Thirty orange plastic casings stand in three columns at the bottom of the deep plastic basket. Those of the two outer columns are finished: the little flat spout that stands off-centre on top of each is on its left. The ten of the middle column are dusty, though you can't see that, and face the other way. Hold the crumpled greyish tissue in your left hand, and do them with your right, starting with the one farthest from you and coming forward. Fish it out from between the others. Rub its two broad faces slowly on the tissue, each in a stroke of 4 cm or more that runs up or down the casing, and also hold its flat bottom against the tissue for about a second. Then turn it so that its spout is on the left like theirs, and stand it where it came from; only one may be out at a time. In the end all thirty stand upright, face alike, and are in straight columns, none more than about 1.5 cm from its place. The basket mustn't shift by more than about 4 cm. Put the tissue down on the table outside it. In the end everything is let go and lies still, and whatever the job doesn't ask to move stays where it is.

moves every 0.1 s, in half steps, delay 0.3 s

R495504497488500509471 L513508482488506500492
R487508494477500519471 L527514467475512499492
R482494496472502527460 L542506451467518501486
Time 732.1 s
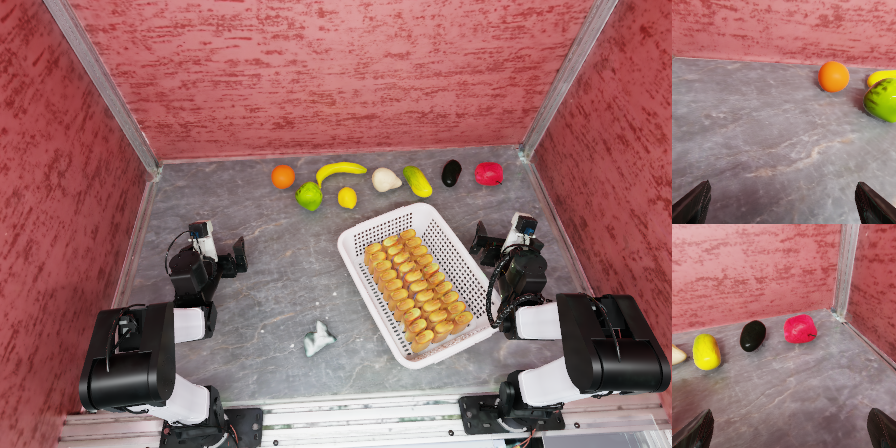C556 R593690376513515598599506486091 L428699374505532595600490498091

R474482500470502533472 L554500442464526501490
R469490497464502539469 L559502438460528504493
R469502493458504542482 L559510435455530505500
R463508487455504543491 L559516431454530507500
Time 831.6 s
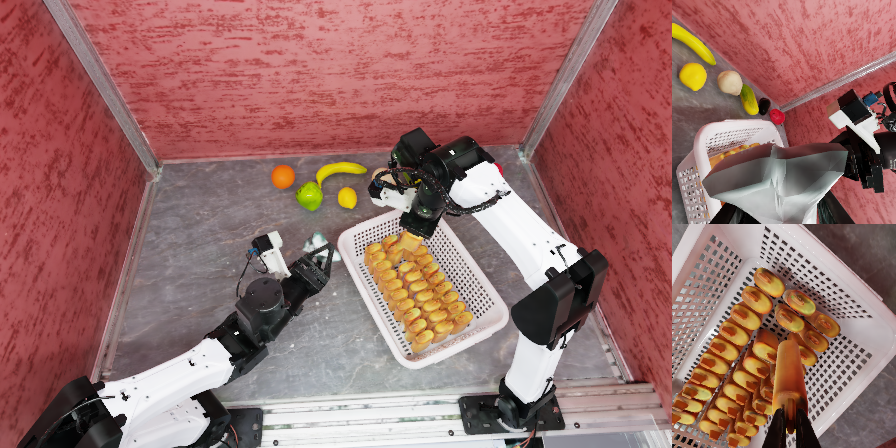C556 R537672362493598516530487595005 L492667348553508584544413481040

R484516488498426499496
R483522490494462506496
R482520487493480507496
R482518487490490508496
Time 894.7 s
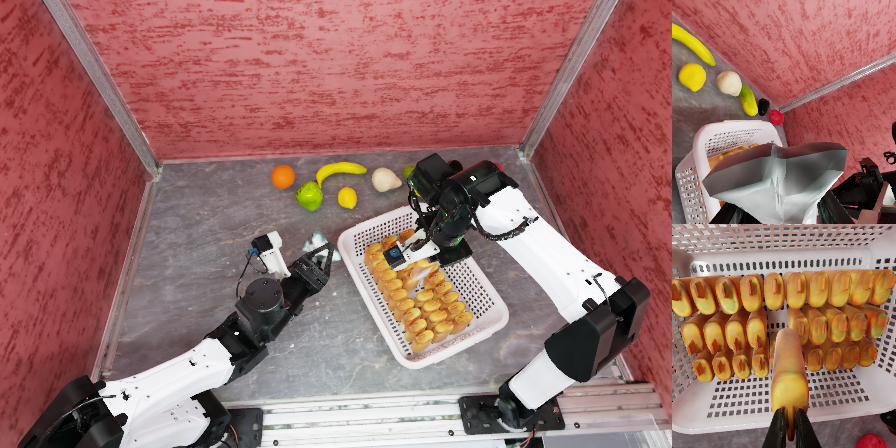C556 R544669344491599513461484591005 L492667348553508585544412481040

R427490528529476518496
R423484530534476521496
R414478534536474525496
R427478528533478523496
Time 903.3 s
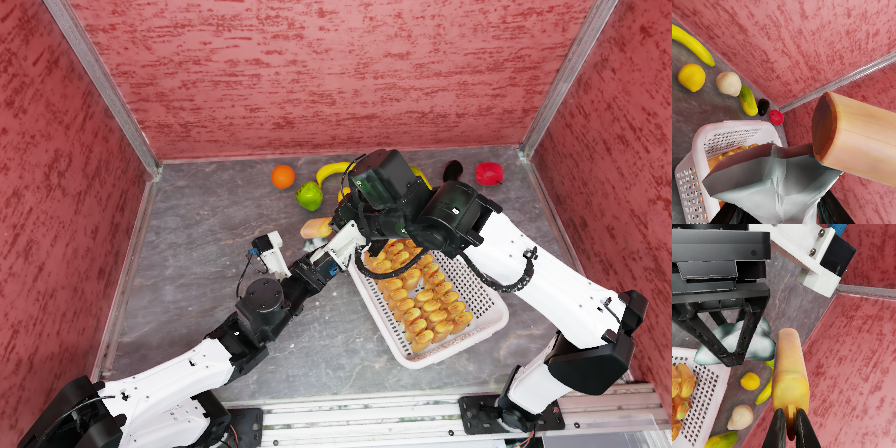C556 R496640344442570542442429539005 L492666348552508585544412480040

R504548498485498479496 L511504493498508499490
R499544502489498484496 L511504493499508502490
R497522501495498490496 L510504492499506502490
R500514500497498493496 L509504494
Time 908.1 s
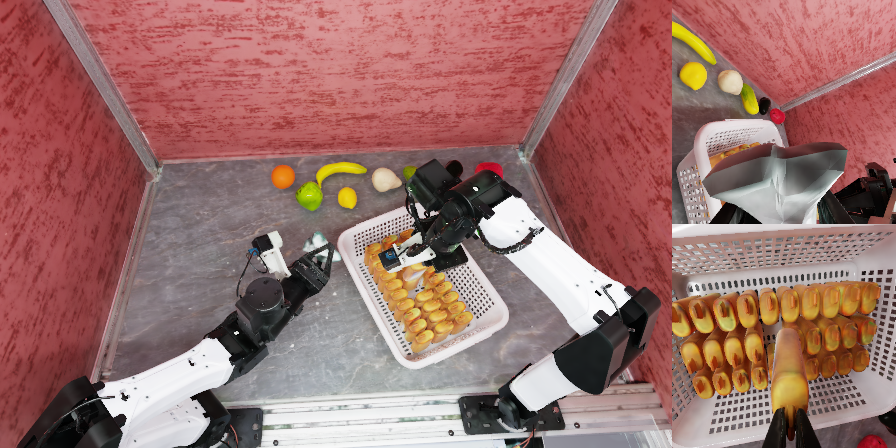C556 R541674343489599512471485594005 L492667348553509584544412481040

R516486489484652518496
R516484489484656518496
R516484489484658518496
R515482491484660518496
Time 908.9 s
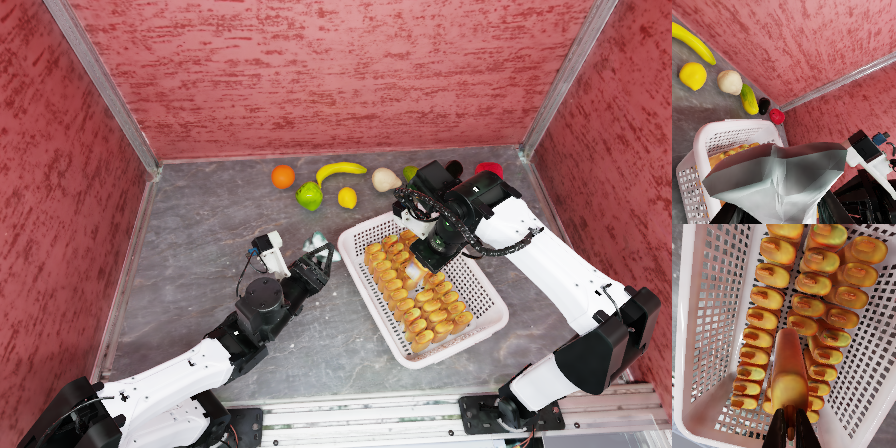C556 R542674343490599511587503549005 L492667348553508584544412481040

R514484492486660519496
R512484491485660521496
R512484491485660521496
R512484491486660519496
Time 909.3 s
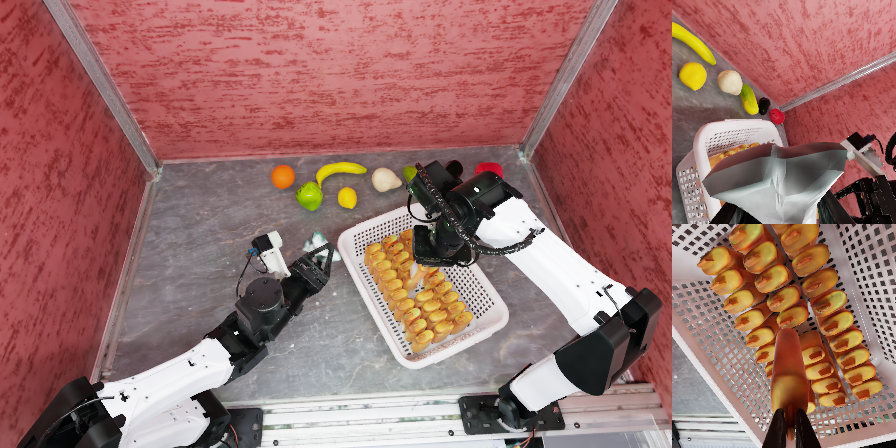C556 R542674343490599511597513477005 L492667348553508584544412481040

R511496493490618513496
R509506496493574507496
R510512499496540502496
R509502501500522500496
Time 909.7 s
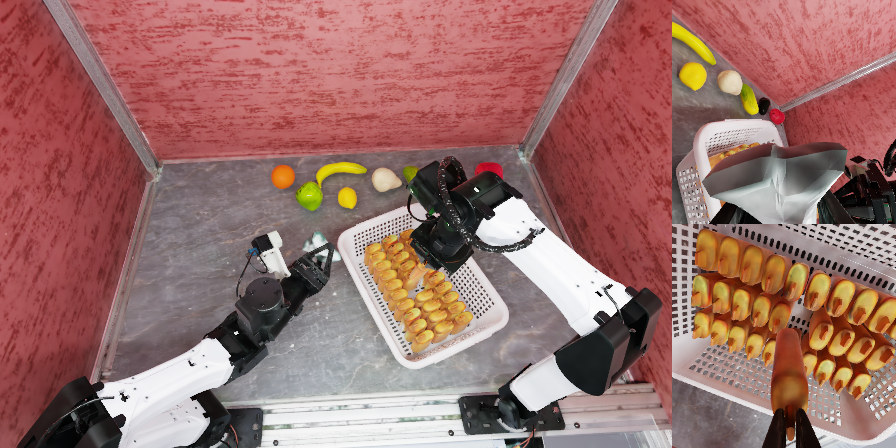C556 R542674343490599511557515419005 L492667348553508584544412481040

R506500501501514498496
R507504500499510497496
R508510498498508496496
R511512497496506495496
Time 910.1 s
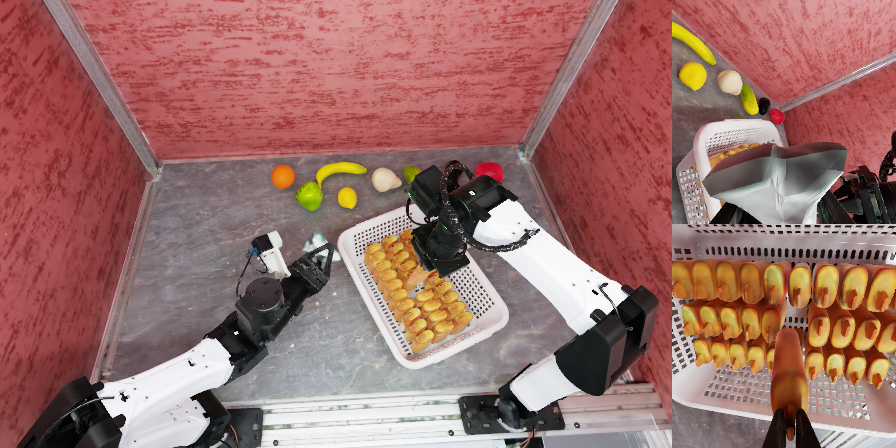C556 R542677343490599510544514411005 L492667348553508584544412481040

R510512499496506495496
R508510498496504495496
R508506498499504494496
R509502496499504494496
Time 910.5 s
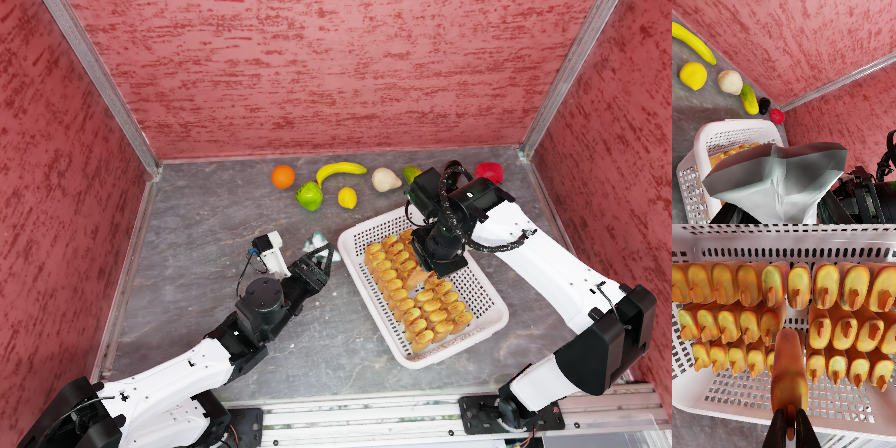C556 R542679343490599509543512411005 L492667348553509584544412481040

R511498497500504496496
R511496497500506496496
R511496497500506496496
R511496497500504496496
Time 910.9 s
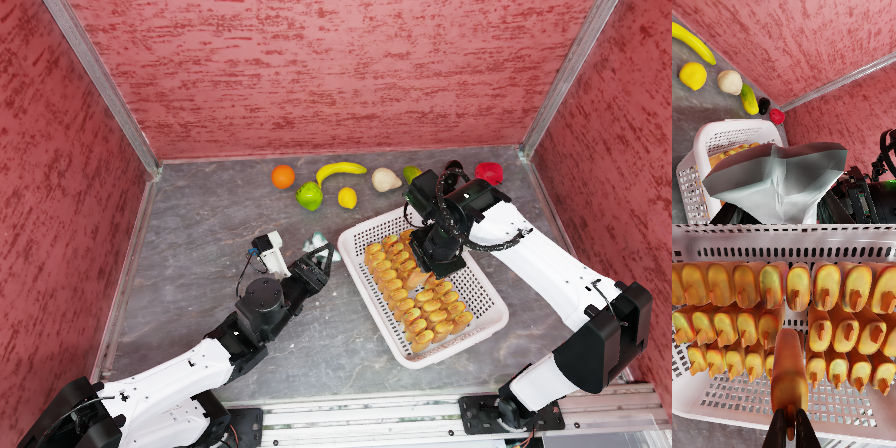C556 R542681343491599508543512411005 L492667348553508584544412481040

R513494498
R510494499
R507494500
R506494499
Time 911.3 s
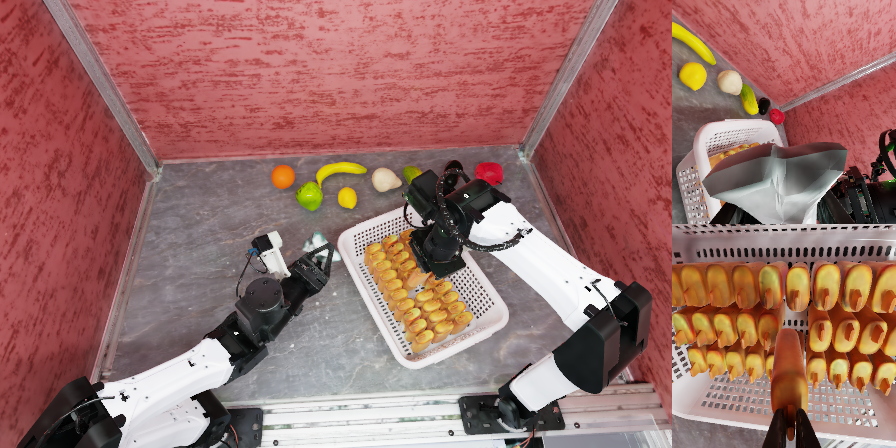C556 R542681343491599509542512410005 L492667348553508584544412481040

R506494499
R503494499
R500494500
R499494502
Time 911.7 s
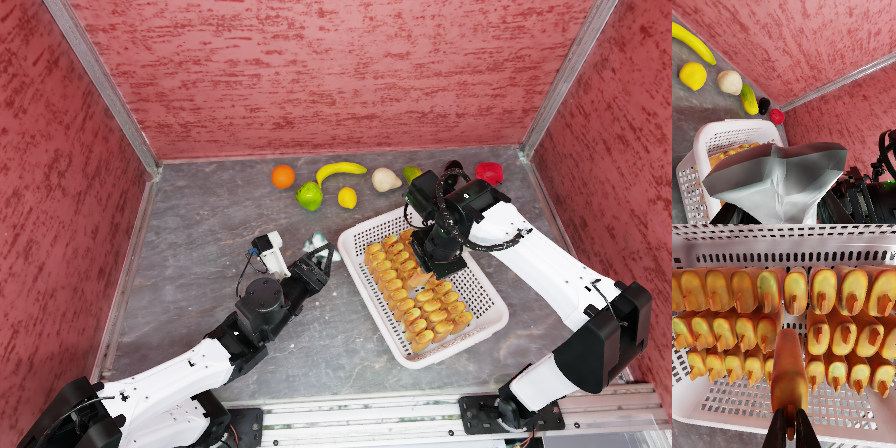C556 R543681343493599509542511410005 L492667348553508584544412481040

R499494502
R499494502
R497494501
R497496501
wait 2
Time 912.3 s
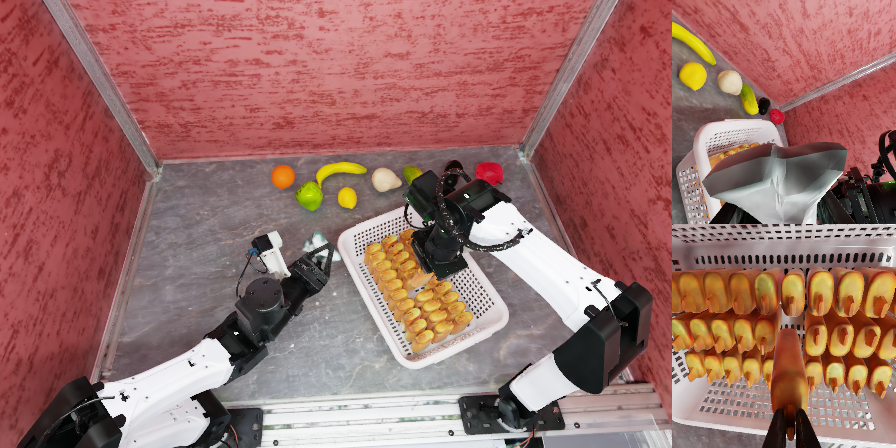C556 R543680342493599509542511410005 L492667348553508584544412481040

hold
R501512503495502497496
R500524504491502495496
R498538508486502492496
R496552510483502490496
R496562510481502489496
R498564508485502491496
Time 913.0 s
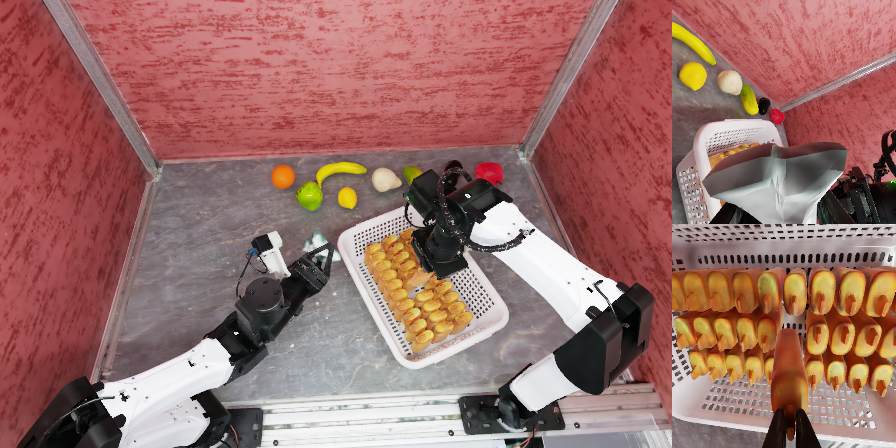C556 R543681343493599508542510410005 L492667348553508584544412481040

R496566507491502492496
R498570503494502494496
R500562500494502494496
R500558500497502493496
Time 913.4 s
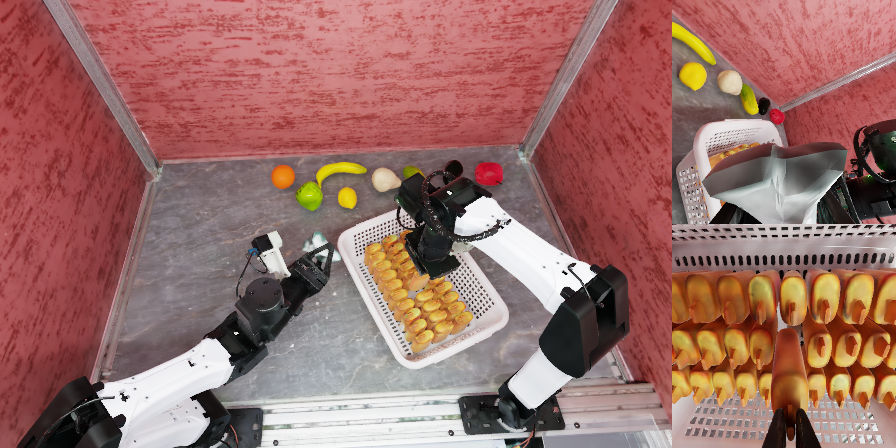C556 R542688344497600502542503409005 L492667348553508584544412481040

R499552502497502493496
R501552498495502492496
R500548496494502494496
R501546494494500494496
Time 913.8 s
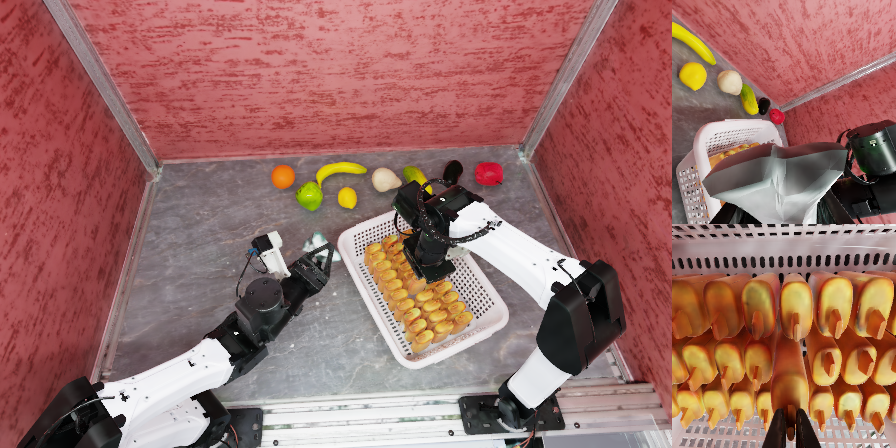C556 R542694345498600502541503409005 L492667348553508584544412481040

R504546490494500494496
R504544490493500493496
R500536493493500496496
R498530496495500497496
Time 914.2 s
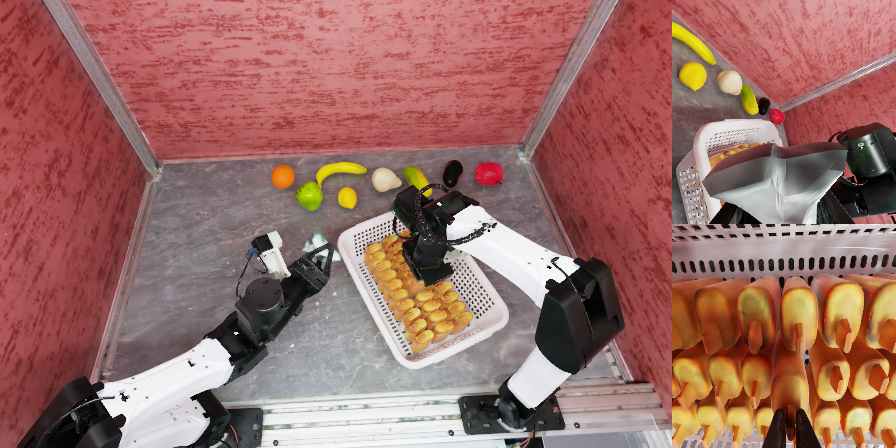C556 R542697345499600502541503409005 L492667348553508584544412481040

R499528494493500496496
R501528491493500496496
R502528489491500495496
R502526489493500496496
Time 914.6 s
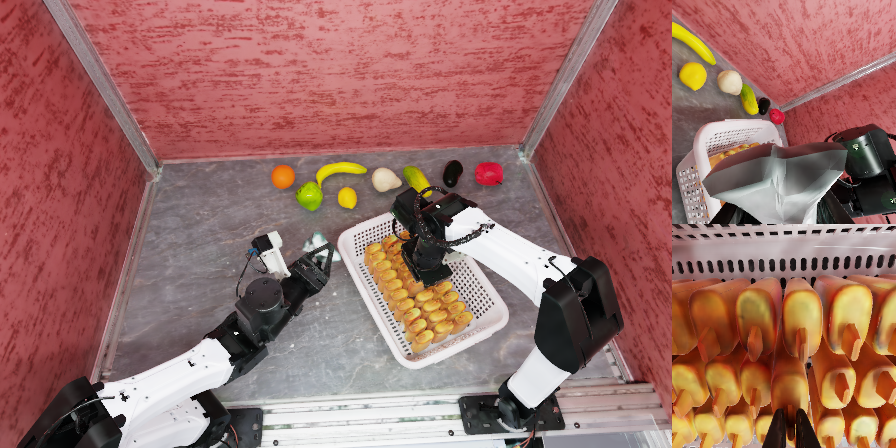C556 R542698346499600503541503409005 L492667348553508584544412481040

R502526489493500496496
R502524489493500496496
R501516494
R499506497
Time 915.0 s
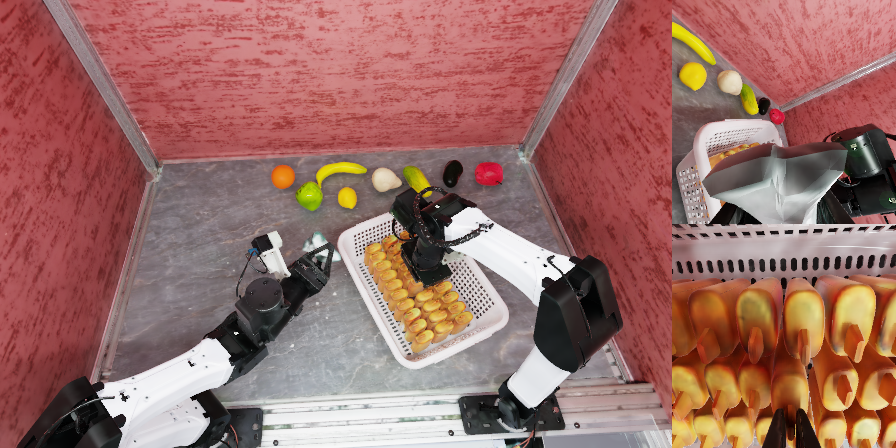C556 R542700345499600502541502409005 L492667348553508584544412481040

hold
hold
hold
R500500500500500500515
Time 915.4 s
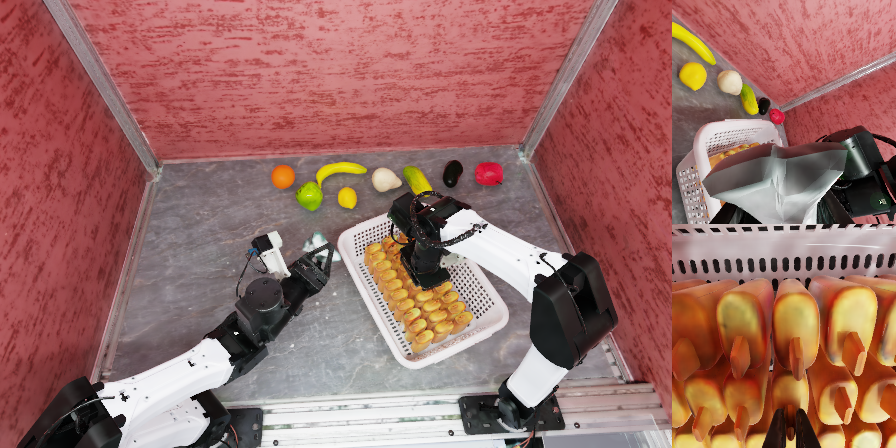C556 R542701344501600500541499409005 L492667348553508584544412481040

R500500500500500500515
R500500500500500500511
hold
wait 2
R501480498
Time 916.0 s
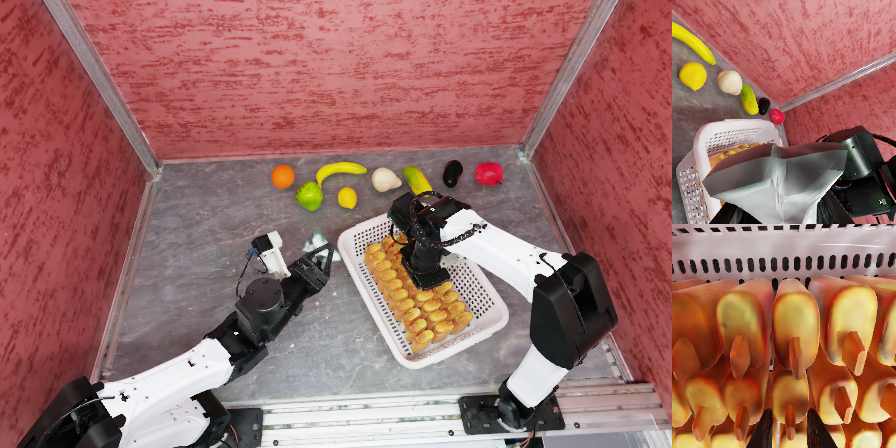C556 R542702344501600500541499409018 L492667348553508584544412481040

R502462497
R508444491505500503500
R513430489510500506500
R527448475512498507500
R535468470510498506500
R535490474
R521510489501498498500
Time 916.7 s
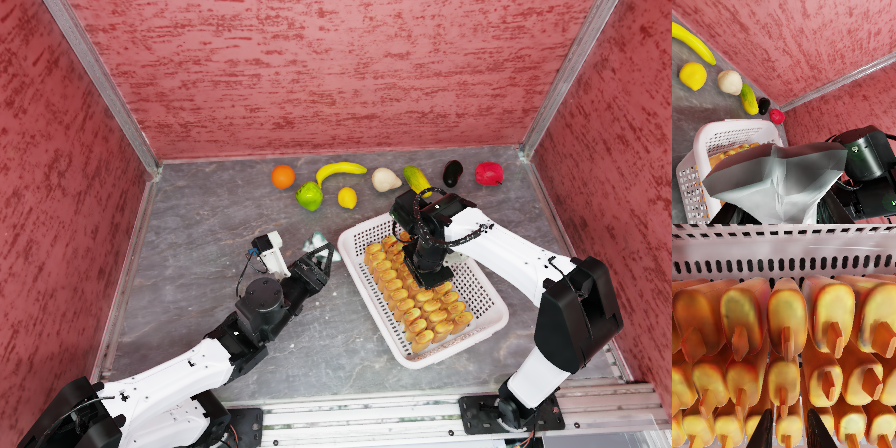C556 R543695343499600503541503409018 L492667348553508584544412481040

R510518504499498497500
R506520506
R505522508499498497500
R505520508
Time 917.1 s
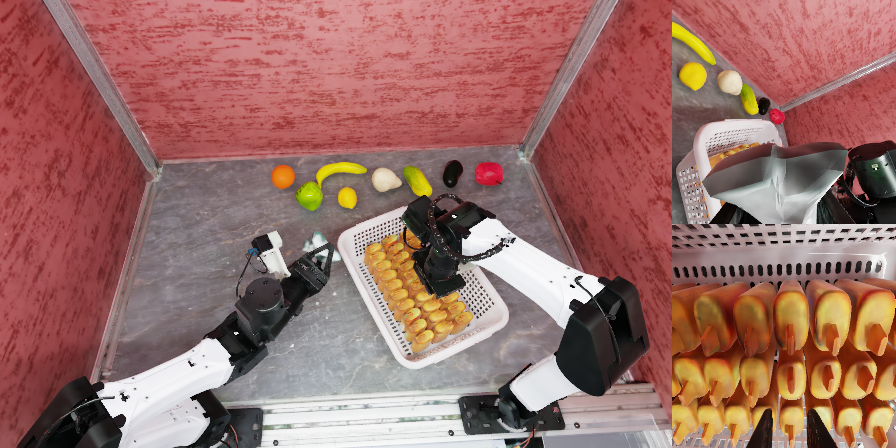C556 R547696338499600502541503409018 L492667348553508584544412481040

R505518508
R506518506501498498500
R507518504498498499500
R507514504
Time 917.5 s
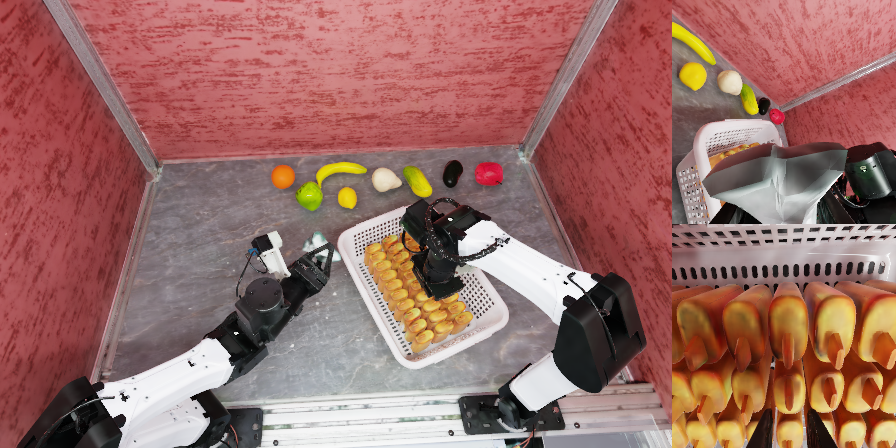C556 R547699338500600501541501409018 L492667348553508584544412481040

R506510506
R506504506
R506502506
R504502505
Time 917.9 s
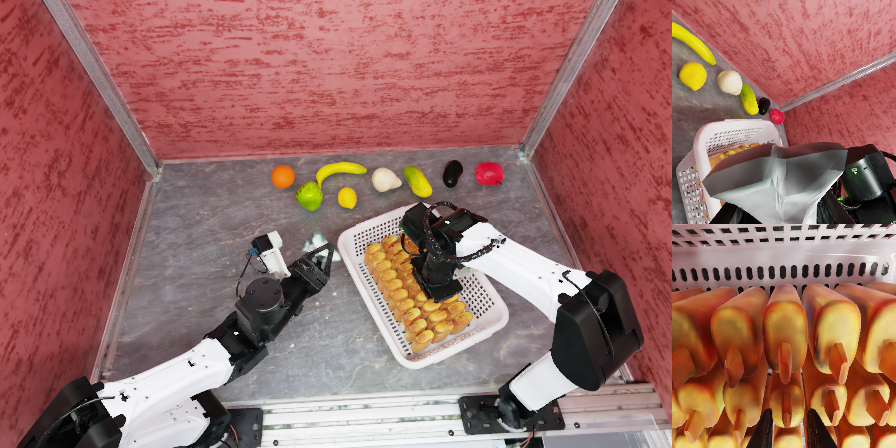C556 R547701338500600500541500409018 L492667348553508584544412481040

R504502505
R505502503
hold
hold
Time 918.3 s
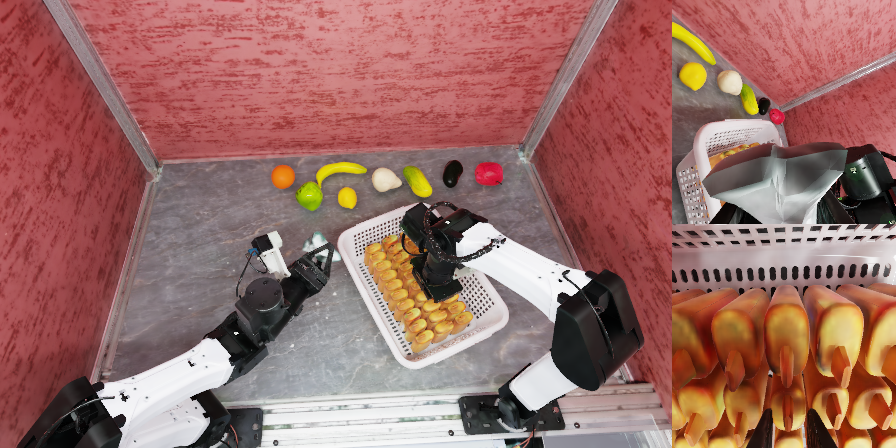C556 R547701338500600501541500409018 L492667348553508584544412481040

hold
hold
hold
R500498500500500500481
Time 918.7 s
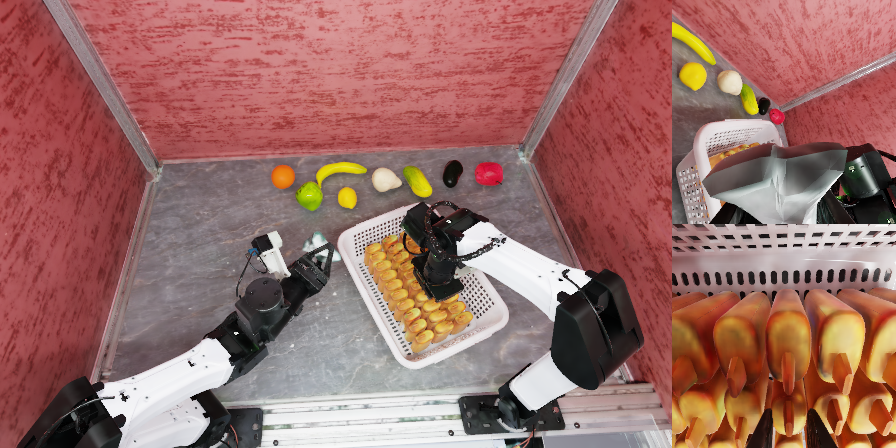C556 R548702338500600500542500409018 L492667348553508584544412481040

R500498500500500500481
R500498500500500500495
R500498500500500500495
R500498500500500500495
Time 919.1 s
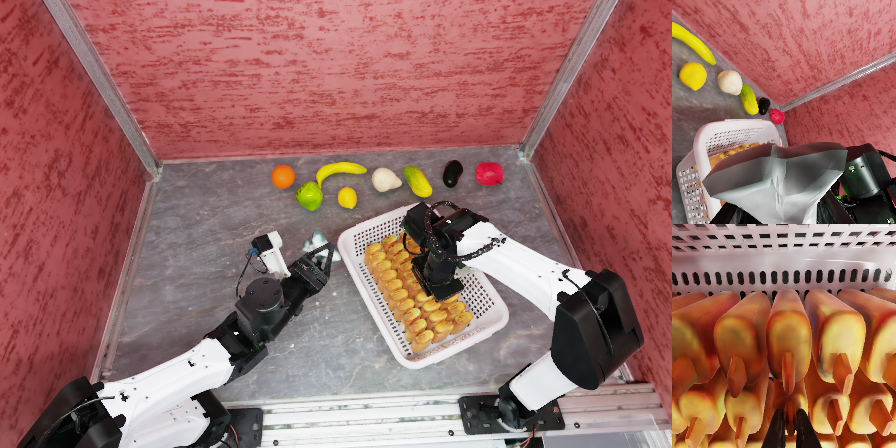C556 R548702338500600500542500409005 L492667348553508584544412481040

R501478498502500501495
R502458497503500502495
R503436495
R502416497
R503406495
R506408490
R509404485502500501495
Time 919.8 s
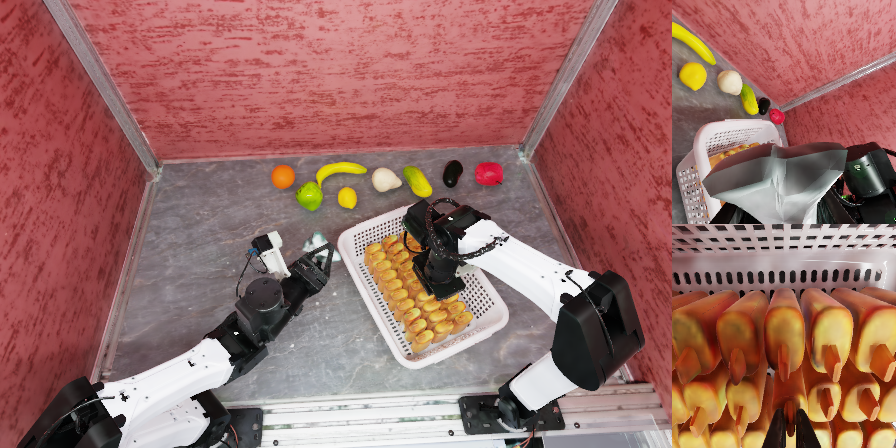C556 R548696339500600501542501409005 L492667348553508584544412481040

R511398481503500502495
R506384483515498509495
R502374482527496517496
R475398494533486523496
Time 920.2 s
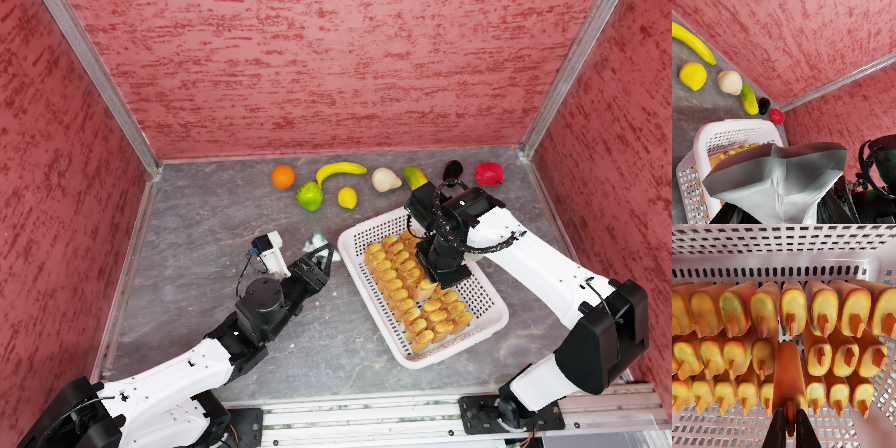C556 R547683339498600503542503409005 L492667348553508584544412481040

R448426508535480524496
R448462513526480516495
R431478528526478518496
R419478540531478522496
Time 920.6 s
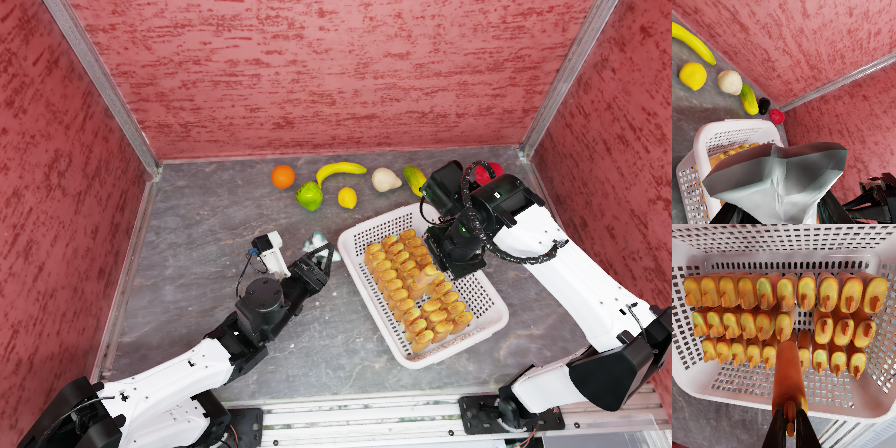C556 R546668338489598516544519412005 L492667348553508584544412481040

R420480538531478522496
R412484540531474522496
R408486542533472523496
R419486537528476519496
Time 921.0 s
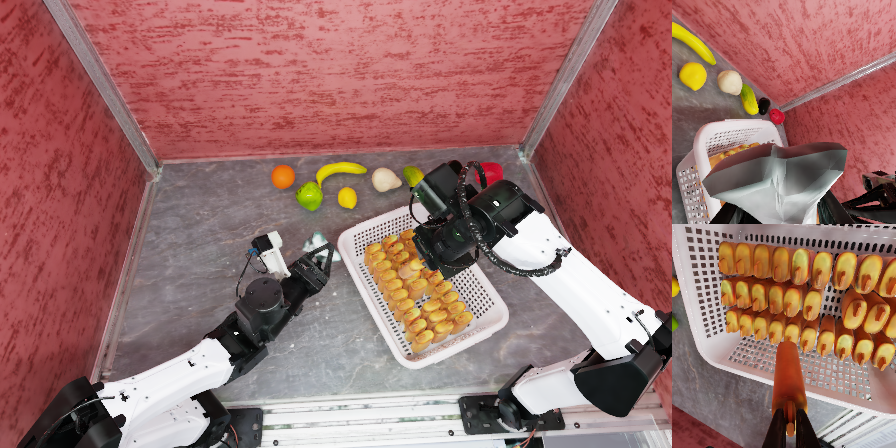C556 R536666341480595525551532420005 L492667348553508584544412481040

R411490530527474521495
R403492525527468521496
R416492519523472519495
R422496501517472515496
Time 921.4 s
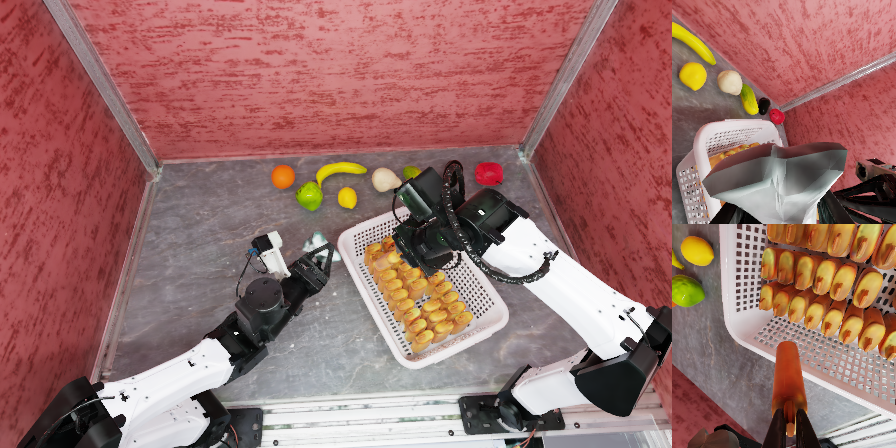C556 R527666345471590532557544430005 L492667348553508584544412481040

R430498488512474512496
R434502478508474510496
R441504478506476509496
R453500485506482509496
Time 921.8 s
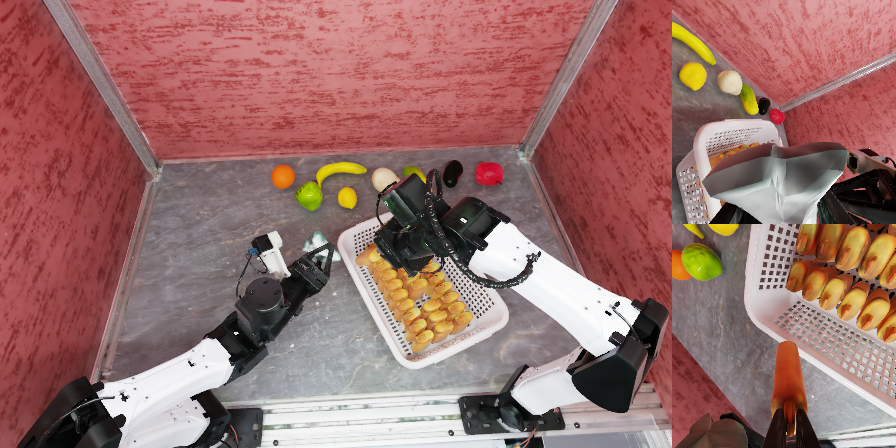C556 R517668345463587534564550441005 L492667348553508584544412481040

R457490490506486509496
R459484491505490508496
R459480494505492508496
R461474495505492508496
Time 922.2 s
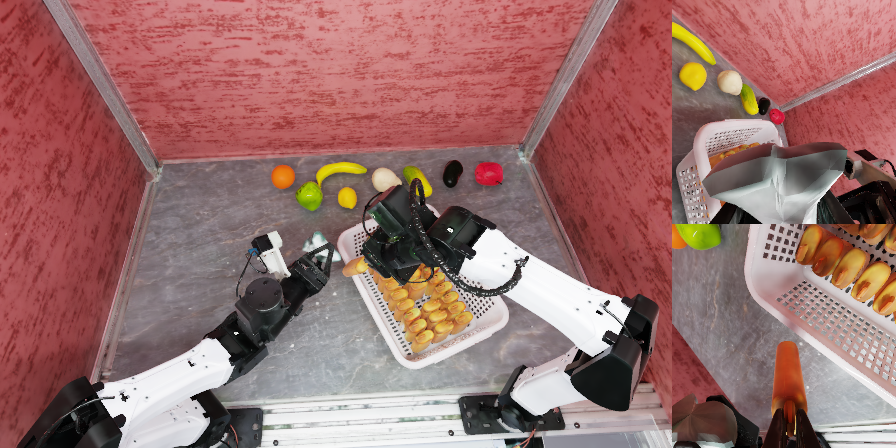C556 R512670342460586531568550447005 L492667348553508584544412481040

R464466497505494510496
R465466495505496510496
R468470495505496508496
R474474496505498508496
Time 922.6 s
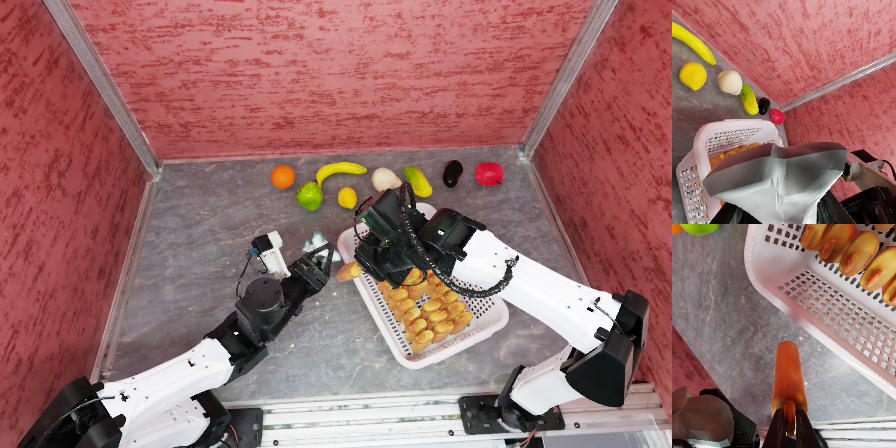C556 R509671340460587529570550449005 L492667348553508584544412481040

R479476499505498508496
R485478502505500508496
R485478502505500508496
R485478502505500508496
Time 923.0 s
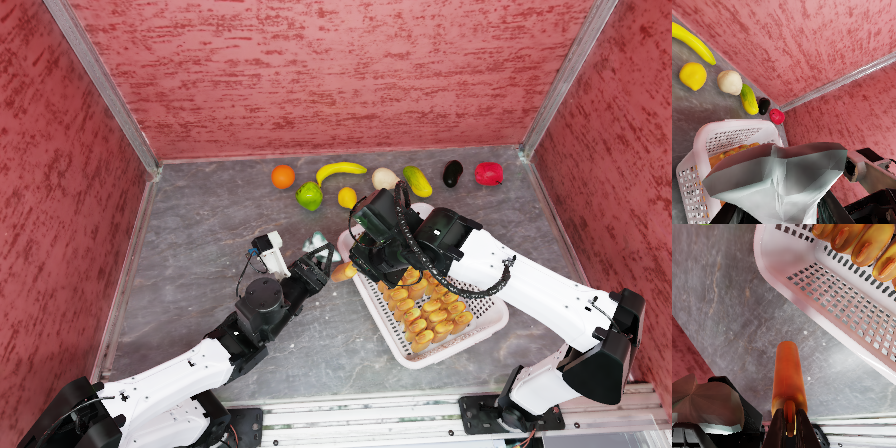C556 R507670339459587529571550451005 L492667348553508584544412481040

R485476502505500508496
R485478502505500508496
R488484504503502507496
R493492503
R495496504
R495496504
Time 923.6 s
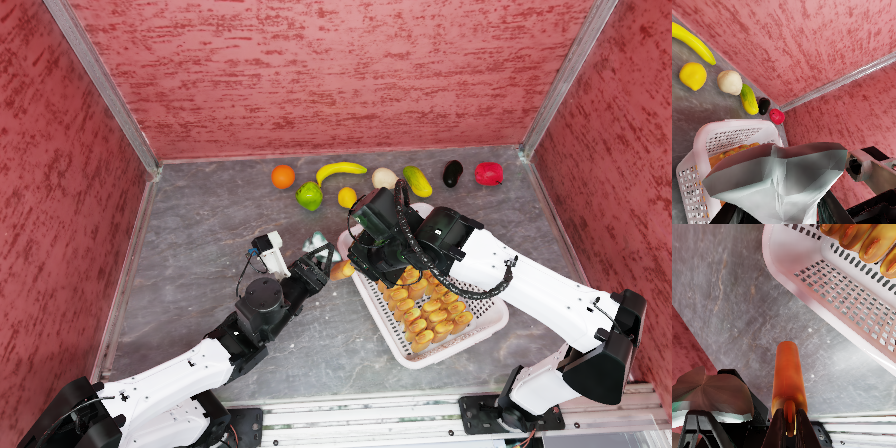C556 R506667339457586529571552452005 L492667348553508584544412481040

R496496502
hold
hold
hold
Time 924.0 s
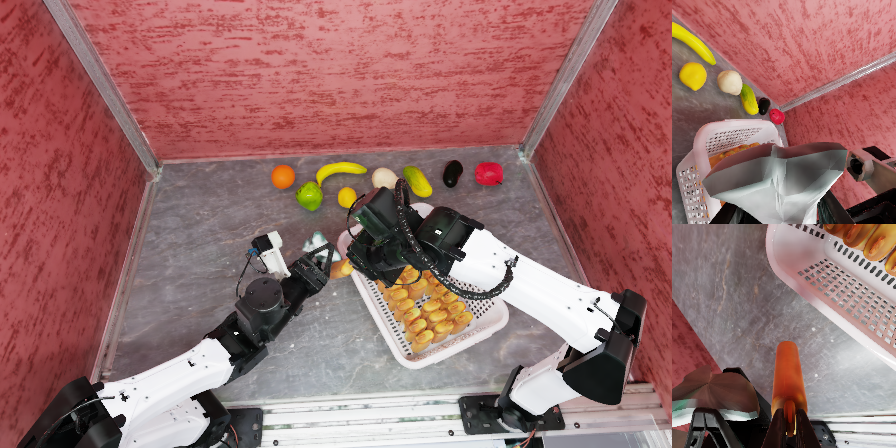C556 R505667340456585530569553451005 L492667348553508584544412481040

hold
R493492507502500497496
R484486514502502492496
R477480519502504492496
R475482518501504491496
R485476509 L507502497
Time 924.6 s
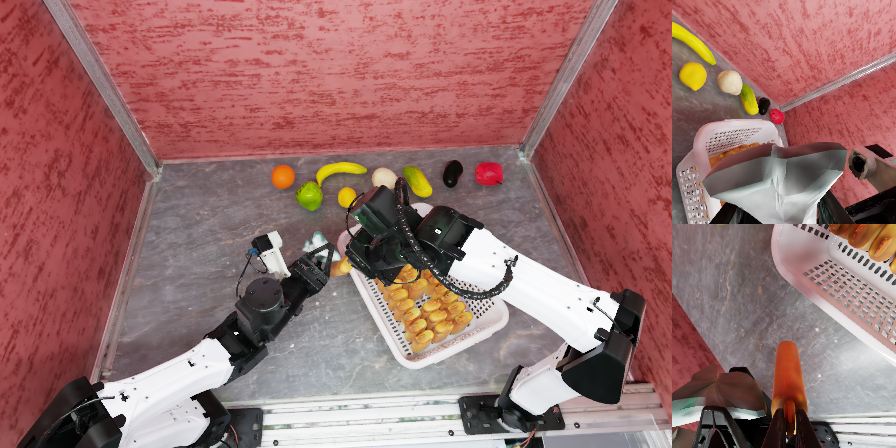C556 R503665341456584532569554452005 L492666348553508585544412481040

R492470502 L510504495
R499466497504500505496 L511504493499506502490
R500464496505500508496 L511508493498506503490
R503462495505500508496 L509514494497504505490
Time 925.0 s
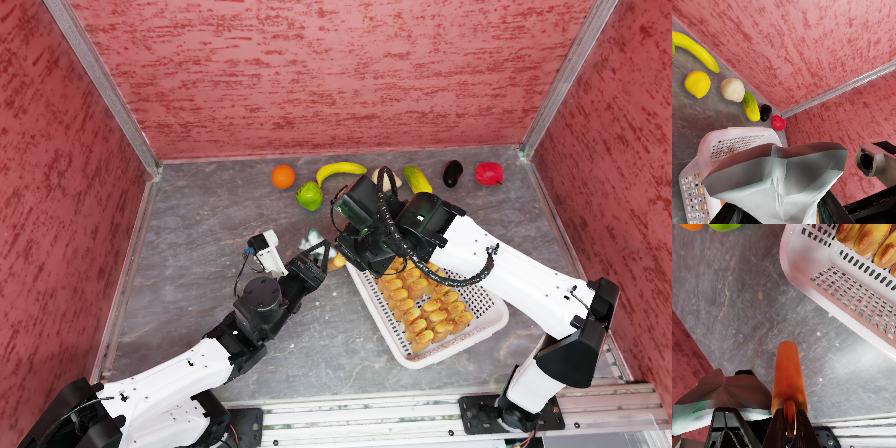C556 R502663342463588531572548450005 L490665349550506586544412481040

R503456495505500508496 L507514497495502504490
R506448494505500510496 L503514499497502505490
R505446496507500511496 L500514500
R505446496507500511496 L500516500495500504490
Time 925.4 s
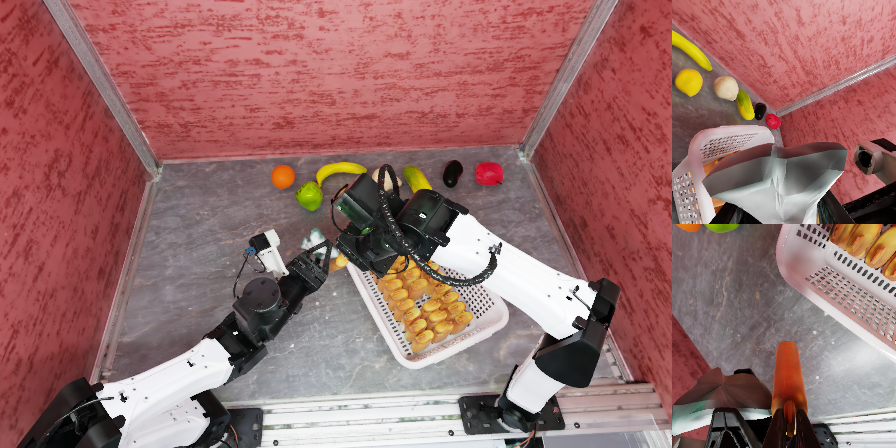C556 R503662341465589530573546450005 L492664348552505585542412479040

R506444494507500511496 L499514502495498504490
R508440495509500512496 L499514502
R508440495508500514496 L499512502
R508440495509500515496 L499510502
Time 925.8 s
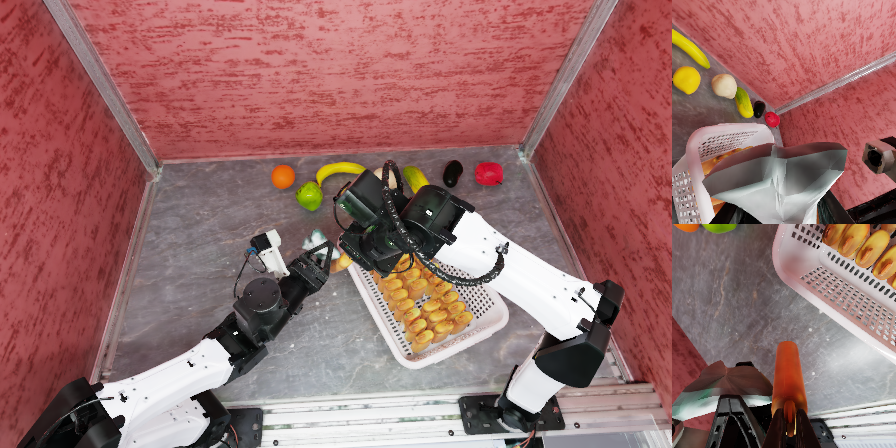C556 R505659340466589529573545449005 L492665348553506585543412479040

R509436494509500515496 L499506502
R516438489509500515496 L496502502
R524438484511500516496 L496498502
R520418486514500523496 L497496501
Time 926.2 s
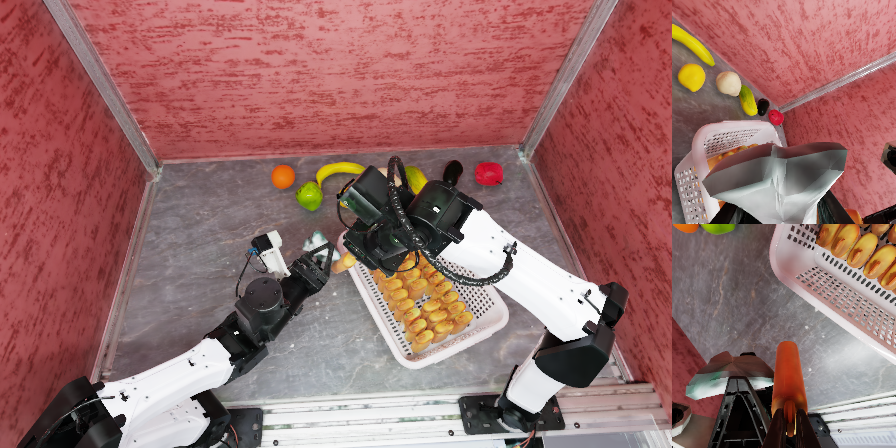C556 R507657338466590529574544449005 L492666348553508584544412481040

R515400491518500528496 L497494501
R471390517521500531496 L499494502
R435388540522500532496 L496486502505498496490
R419440551516500524496 L495476504509498494490
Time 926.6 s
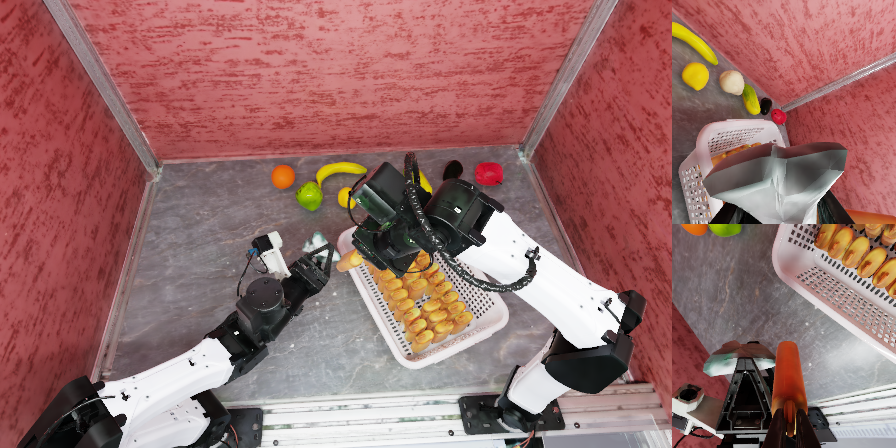C556 R509649336461586532571550451005 L492668348553511584546413483040

R415502554509500512496 L496474502510498492490
R424536552503500507496 L496474502508500491490
R431546547505500508496 L496478502507500493490
R439556542505500508496 L497486501505500496490
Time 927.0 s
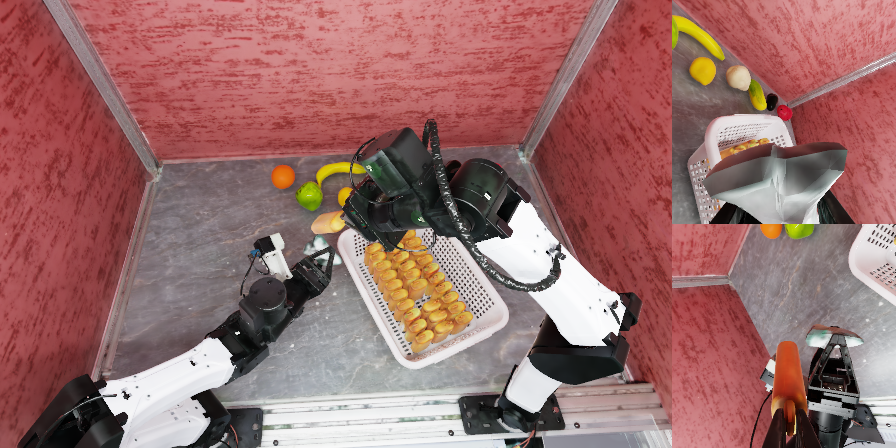C556 R498633343447574542561567458005 L492669348553512584547413483040

R444566538505500508496 L497490501
R470568522504500505496 L497494501
R492568505502500504496
R515548488
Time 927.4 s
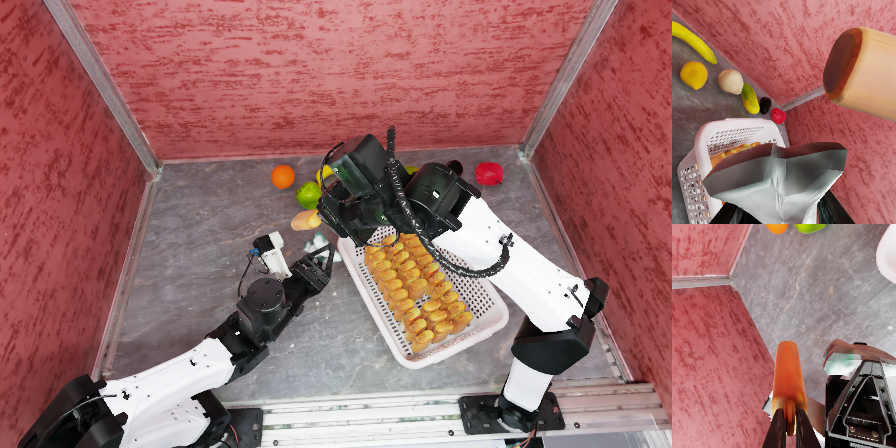C556 R489642350446573543560568458005 L492667348553508584544412481040

R526510481503500507496
R532488478 L498492503
R533486476 L494492506
R533488476 L494494506
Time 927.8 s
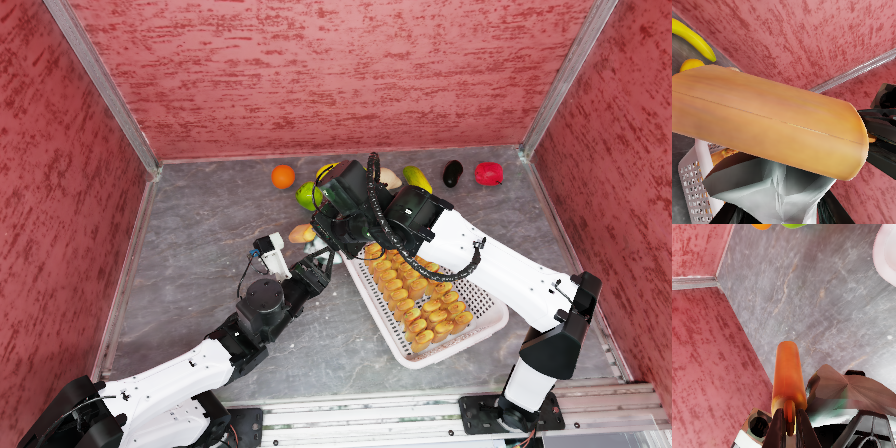C556 R488654350446573543559569458005 L493667347555509583545413480040

R533490476496498495496 L495496504
R533492476495498492496 L498496503
R535490474495498492496 L499496502
R538486472495498492496 L499496502
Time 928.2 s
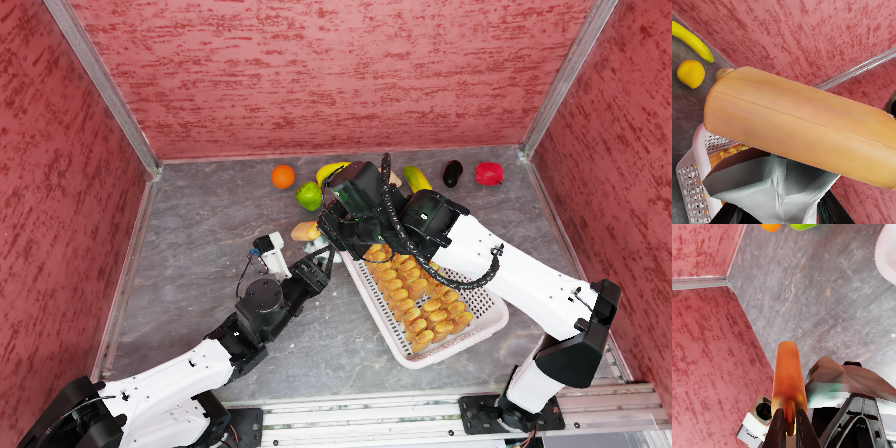C556 R491650349444570544558571459005 L493667347554508584544413480040

R541482471495500492496 L499496502
R542480470497498493496 L499496502
R542480470497498493496
R543482468495498492496
